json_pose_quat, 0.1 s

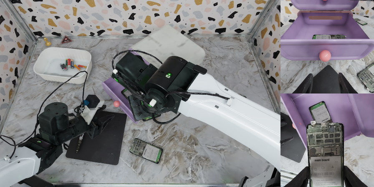R 240 -15 211, 31 9 -95, 33 -94 2, 57. L 263 128 111, 61 -68 -41, -74 -67 1, 45. Camera 7 -5 697, 50 3 -87, 3 -100 -2
{"right": {"position": [0.240, -0.015, 0.211], "rotation": [0.020, -0.972, -0.166, -0.163], "gripper": 0.057}, "left": {"position": [0.263, 0.128, 0.111], "rotation": [0.224, 0.769, -0.337, 0.495], "gripper": 0.045}}

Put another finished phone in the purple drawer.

{"right": {"position": [0.298, 0.030, 0.206], "rotation": [0.066, -0.921, -0.343, -0.171], "gripper": 0.016}, "left": {"position": [0.264, 0.130, 0.117], "rotation": [0.225, 0.758, -0.332, 0.514], "gripper": 0.044}}
